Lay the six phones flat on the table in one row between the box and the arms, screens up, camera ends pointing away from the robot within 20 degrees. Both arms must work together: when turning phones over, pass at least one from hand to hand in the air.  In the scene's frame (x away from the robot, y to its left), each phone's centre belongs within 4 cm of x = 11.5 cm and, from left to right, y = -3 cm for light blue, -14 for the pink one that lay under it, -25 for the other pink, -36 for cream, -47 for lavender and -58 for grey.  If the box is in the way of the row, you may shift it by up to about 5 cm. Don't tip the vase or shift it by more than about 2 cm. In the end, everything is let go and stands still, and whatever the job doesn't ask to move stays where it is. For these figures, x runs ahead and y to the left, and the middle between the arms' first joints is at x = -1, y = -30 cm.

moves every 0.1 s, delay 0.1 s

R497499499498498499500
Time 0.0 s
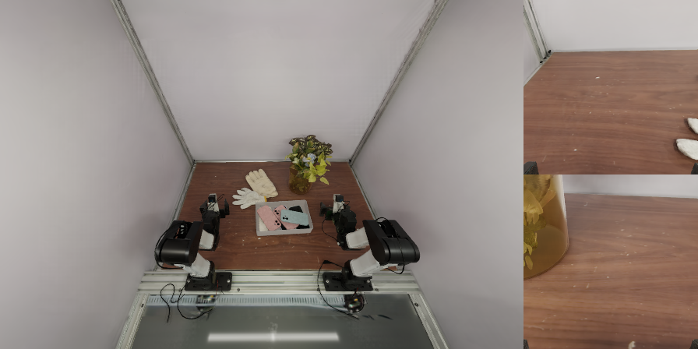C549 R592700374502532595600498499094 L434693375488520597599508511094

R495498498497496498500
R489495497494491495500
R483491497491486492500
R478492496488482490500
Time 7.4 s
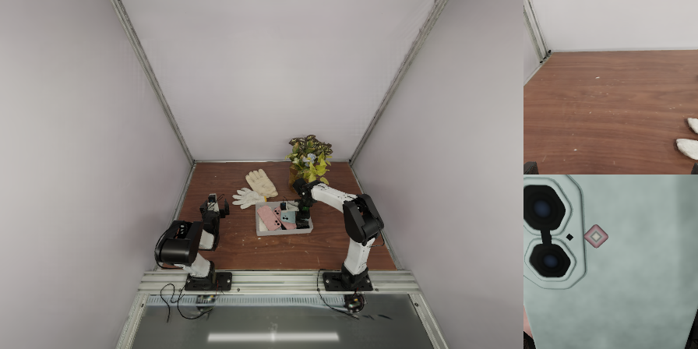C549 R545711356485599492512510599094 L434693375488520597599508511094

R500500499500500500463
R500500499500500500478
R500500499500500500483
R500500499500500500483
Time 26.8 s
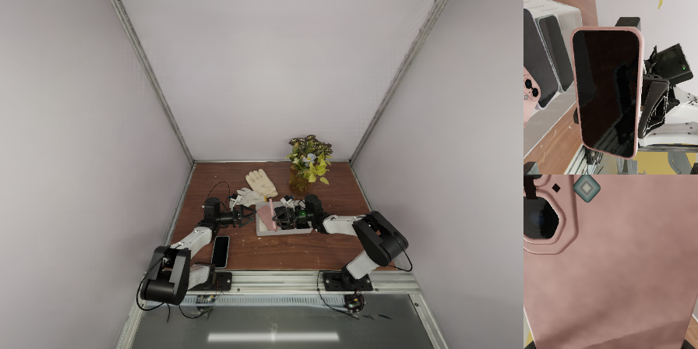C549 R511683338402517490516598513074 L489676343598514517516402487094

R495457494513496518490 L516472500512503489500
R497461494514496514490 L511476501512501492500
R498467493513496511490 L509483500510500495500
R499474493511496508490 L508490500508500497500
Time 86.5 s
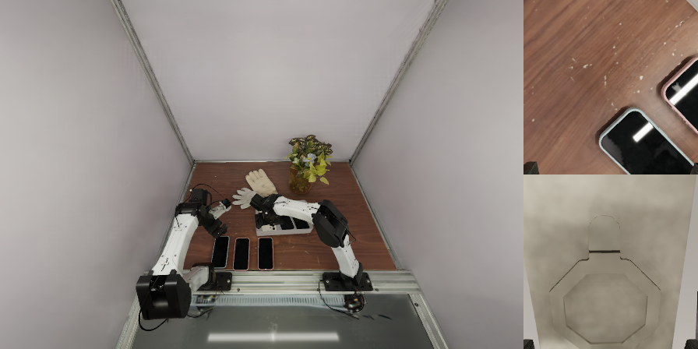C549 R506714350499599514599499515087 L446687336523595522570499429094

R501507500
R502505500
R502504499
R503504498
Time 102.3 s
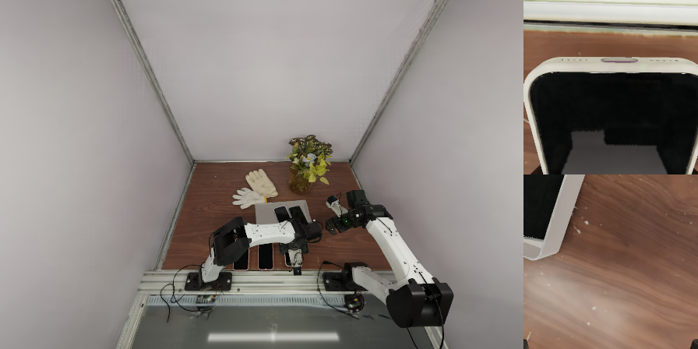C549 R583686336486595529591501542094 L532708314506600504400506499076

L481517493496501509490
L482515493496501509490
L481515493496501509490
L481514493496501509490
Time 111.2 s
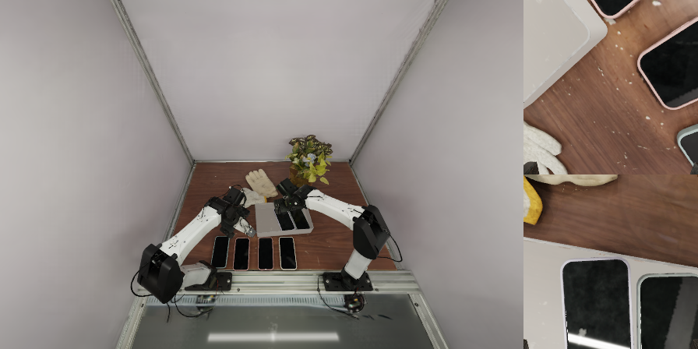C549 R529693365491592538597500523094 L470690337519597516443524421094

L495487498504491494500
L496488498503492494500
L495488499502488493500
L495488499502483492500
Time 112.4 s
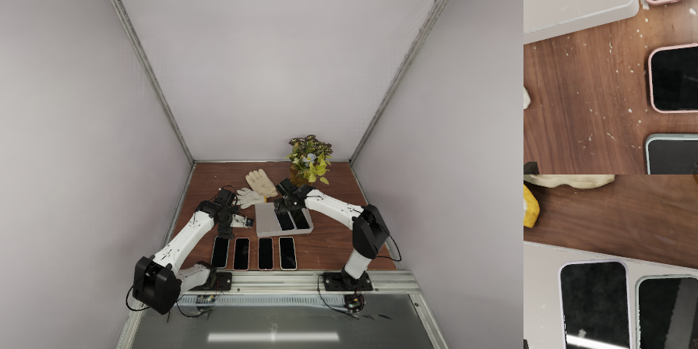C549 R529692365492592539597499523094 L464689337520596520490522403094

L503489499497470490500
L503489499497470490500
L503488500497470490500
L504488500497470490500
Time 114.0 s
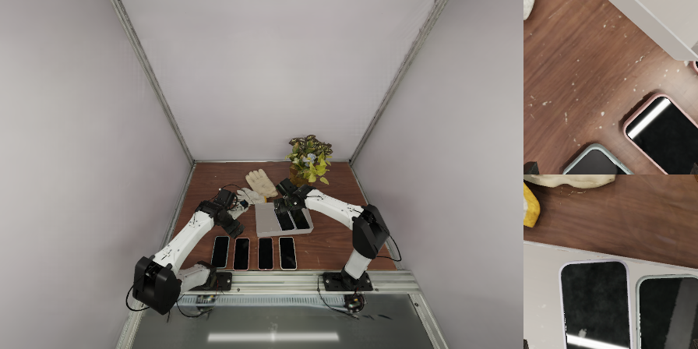C549 R529693365492592539597499523094 L465689336521596519569499428094

L502488500504498497500
L502490500503498498500
L502493500
L501496501
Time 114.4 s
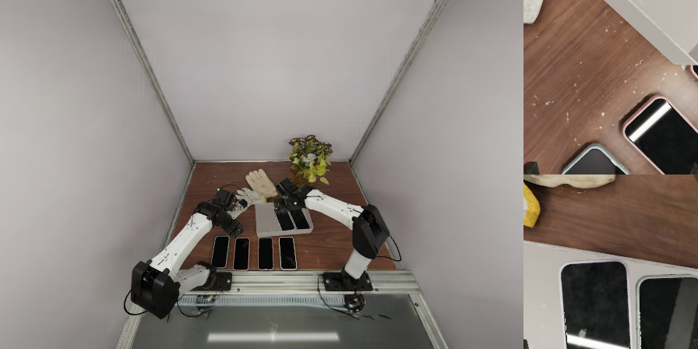C549 R529693365492592539597499523094 L465687336522595522571500429094

L501496502
L501496502
L501496502
L501497502
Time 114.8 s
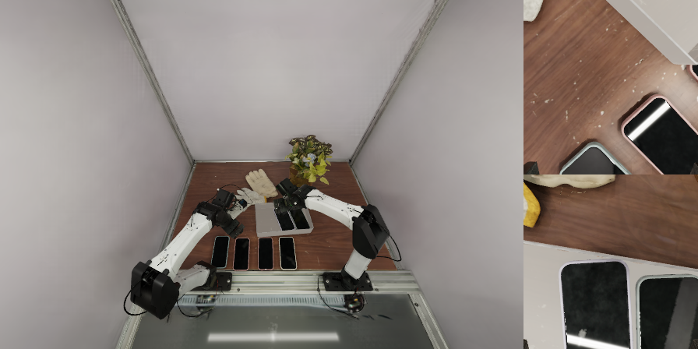C549 R529693365492592539597499523094 L465687336522595522571499430094

L501498501
hold
hold
hold
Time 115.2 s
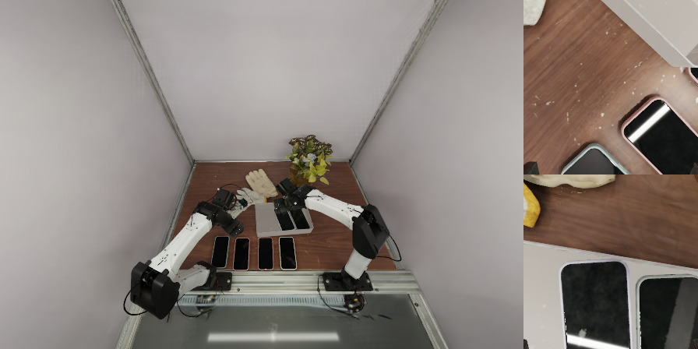C549 R529692365491592539597499523094 L465686336523595522571500430094

hold
R492508506500498500500
R484517511500496500500
R477526516500495500500
R472534519500494499500
R478537516500495500500
R484534512501496501500
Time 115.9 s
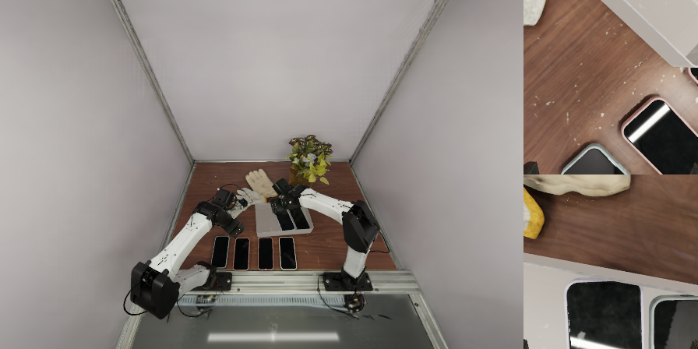C549 R524699369491592538597499525094 L465686336523595522571500430094

R491530509502497501500
R495530506
R498527503
R499526503
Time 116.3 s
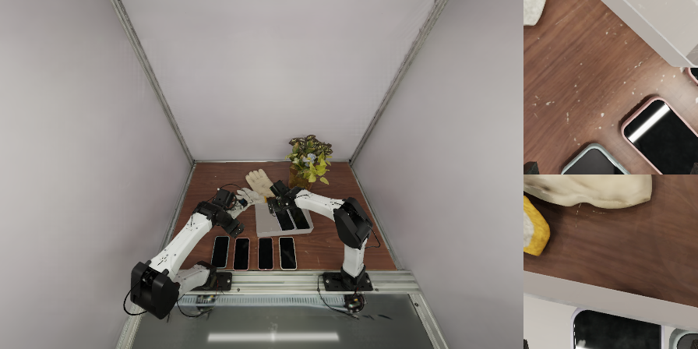C549 R521705372489591539596500527094 L465686336523595522571500430094

R500524502
R500524502
R502525500
R502525499
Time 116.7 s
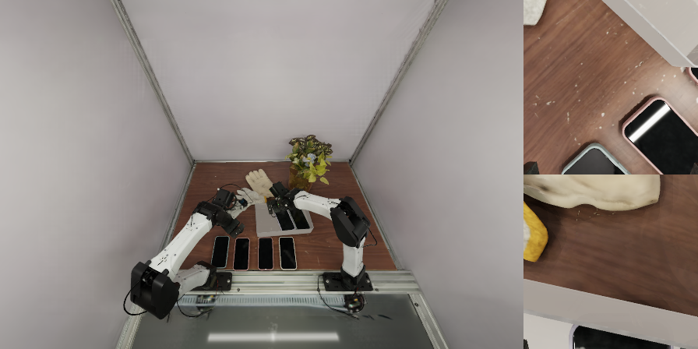C549 R520708373488591540596500528094 L465686337522595522571500430094

R501525499
R501525499
R501522499
R502519499
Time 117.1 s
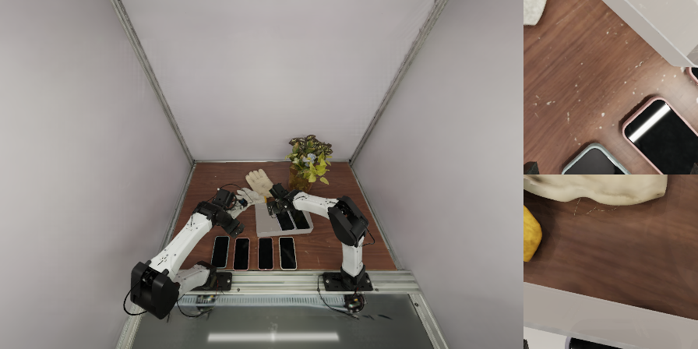C549 R520711373488591539596500528094 L465686337522595522571500430094

R502516499
R502515499
R502515499
R502515499
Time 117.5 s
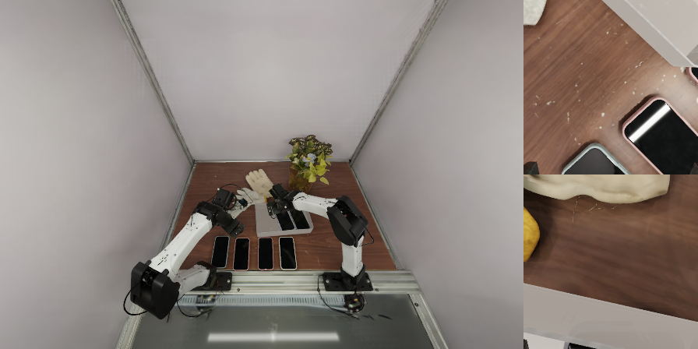C549 R520711373488591539596500528094 L465686337522595522571500430094

R502513499
R502509499
R501505499
hold
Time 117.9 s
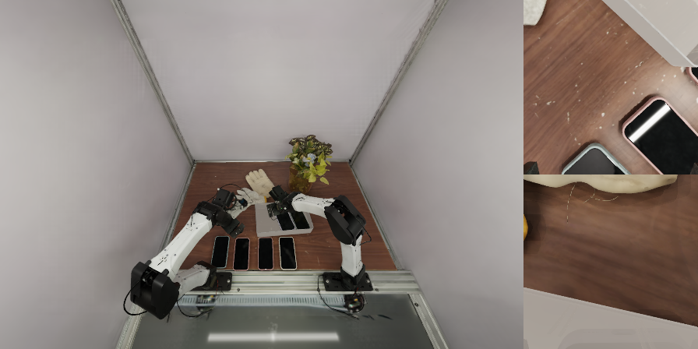C549 R520715373489592539596499529094 L465686337522595522571500430094

hold
R499499498499499500500
R497499498499497500500
R493499496500495500500
R489500495500493500500
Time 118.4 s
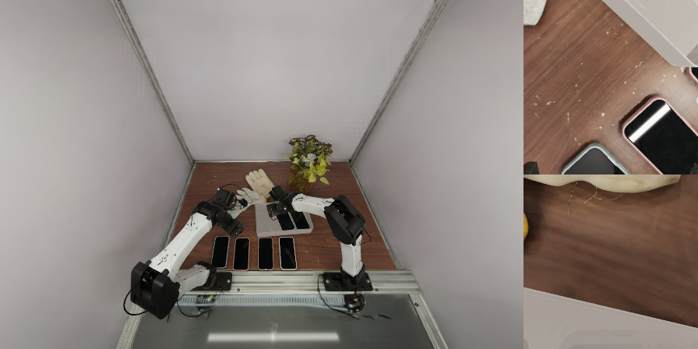C549 R520715373489592539595499530094 L465686337522595522571500430094

R490499493500494500500
R492499492500494500500
R496499488500495501500
R499499484499496501500
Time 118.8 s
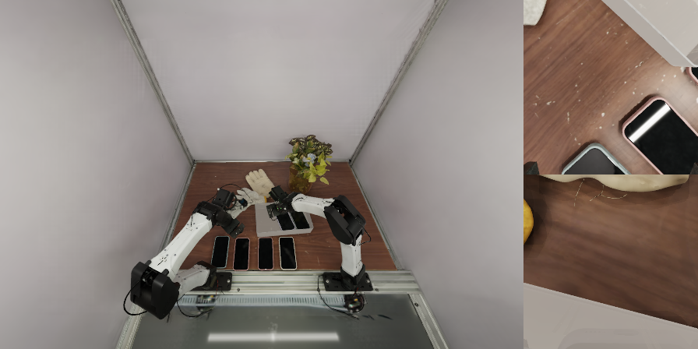C549 R520715372488592538594498533094 L465686337522595522571500430094

R500498483499497501500
R502498481496497499495
R503498480494498498495
R504498479492498497500
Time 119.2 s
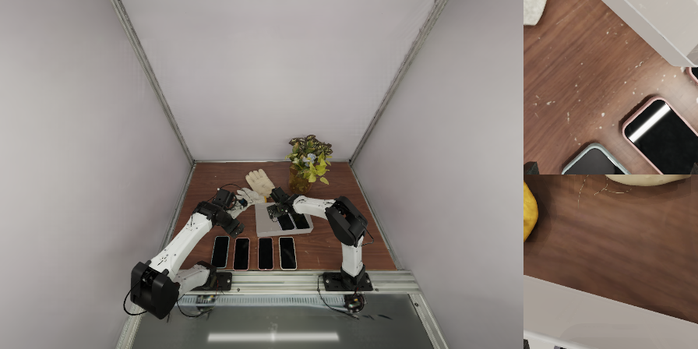C549 R520716371486591540594500534092 L465686337522595522571500430094

R506499479486498494500
R506498479480498492500
R506499481475498490495
R507502483473499489495
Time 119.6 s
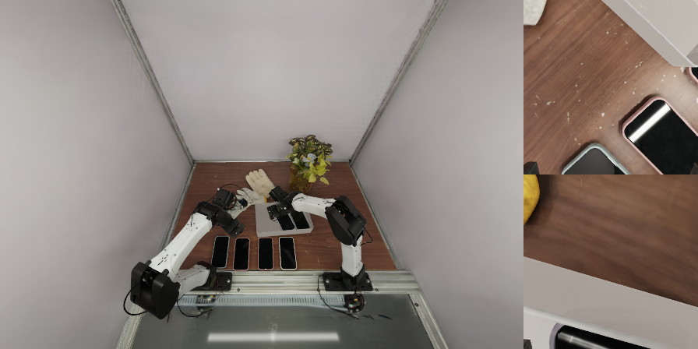C549 R520715369489595531594499535089 L465686337522595522571500430094

R510503482472499489500
R511502481473499490500
R511501482478499491500
R509500485484499494500
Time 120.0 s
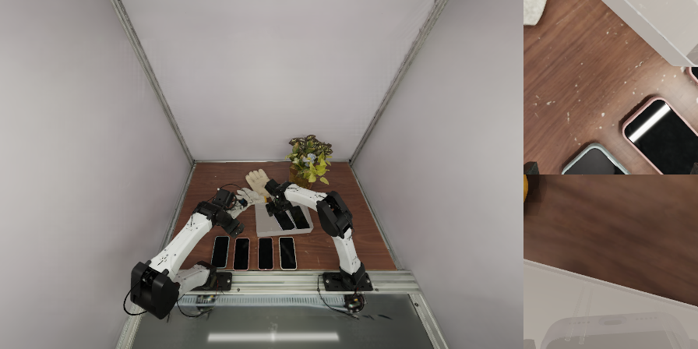C549 R520716368497600509593499536086 L465686337522595522571500430094

R508500488490499496500
R507499490493500497500
R505497493495500498500
R503497494496500498500
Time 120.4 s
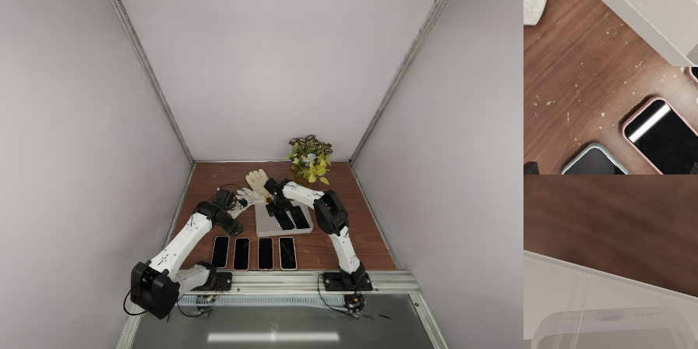C549 R521716367500600502593500536086 L465686337522595522571500430094

R503497495497500498500
R503497496
R502498497
R501499498
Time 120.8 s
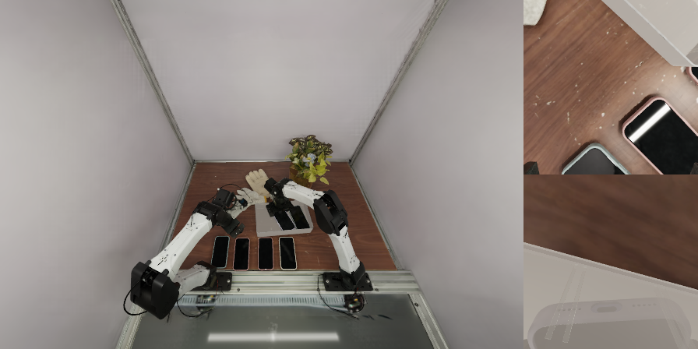C549 R522716366501600500593499536086 L465686337522595522571500430094

hold
hold
hold
hold
R499500500500500501471
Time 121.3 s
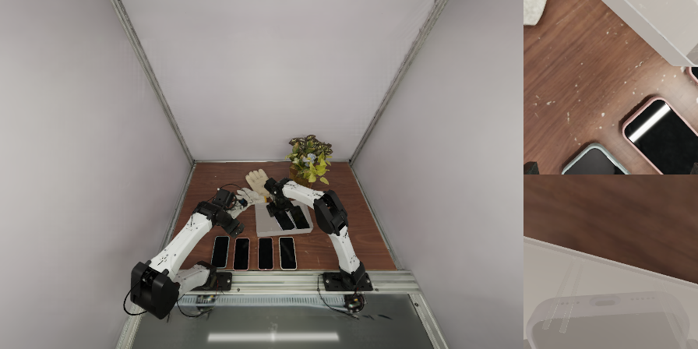C549 R522715365502600499593499536086 L465686337522595522571500430094

R499501501500500501471
R499500500500500501479
R499500500500500501479
R499500501500500501479
R500493500
R501485498
R501465498
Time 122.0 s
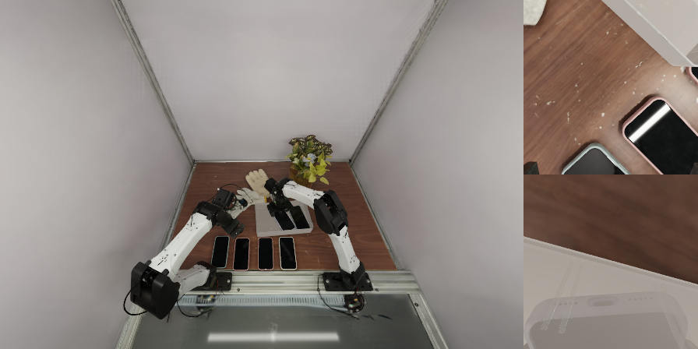C549 R522715365502600499593499536078 L465686337522595522571500430094

R501446499
R504433494501498500490
R509432487501496500490
R520448470500491498490
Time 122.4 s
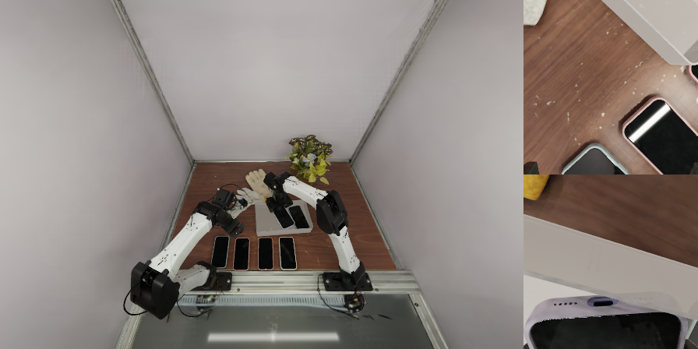C549 R520705367500600499593501537078 L465686337522595522571500430094

R526458458500487498490
R526467457501486499490
R525476457501484500490
R521484459502482501490
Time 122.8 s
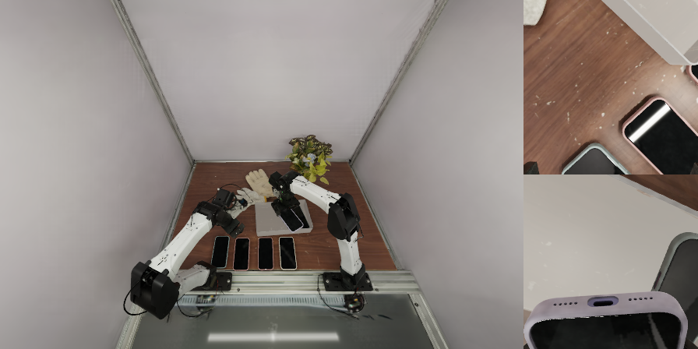C549 R528696356502600496589500545078 L465686337522595522571500430094

R520489458503481501490
R513488470504484502490
R512487472505484503490
R513488471505484503490
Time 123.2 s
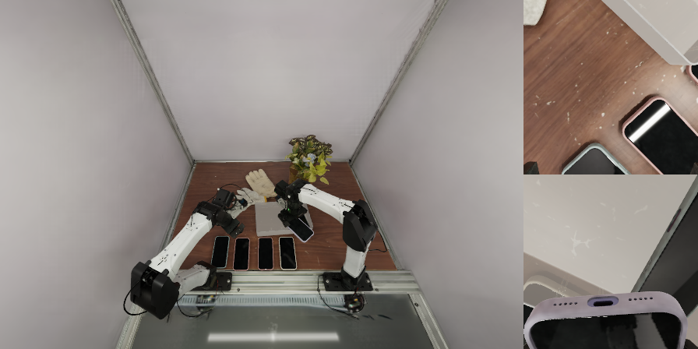C549 R534696344504600494581500558078 L465686337522595522571500430094

R519491463504482502490
R515490470504485502490
R515490471504485503490
R516492469504484503490
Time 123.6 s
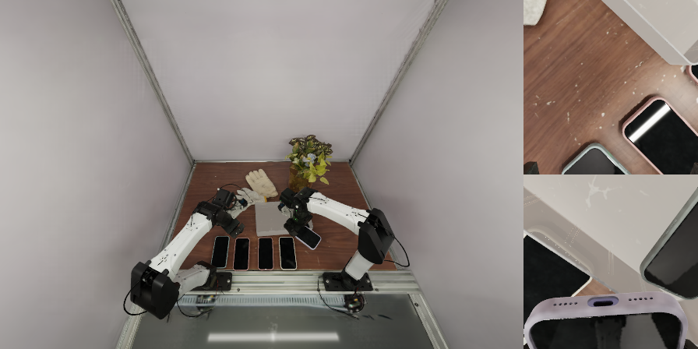C549 R540695334503600496572501569078 L465686337522595522571500430094

R520494462503482502490
R516493469503485501490
R516494470503485502490
R518496467502484501490
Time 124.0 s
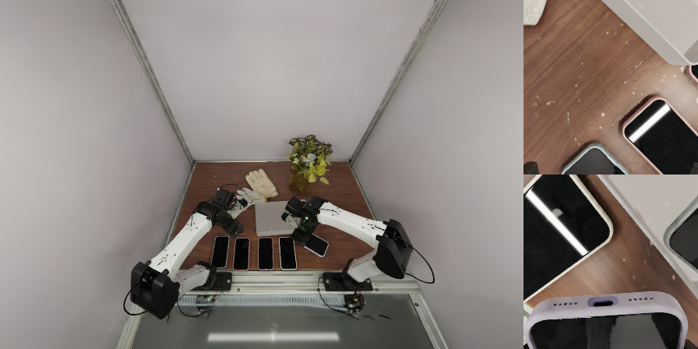C549 R545695324502600497561501579078 L465686337522595522571500430094

R523498459502482500490
R518496468502486501490
R512496481501474500490
R508496493501461499490
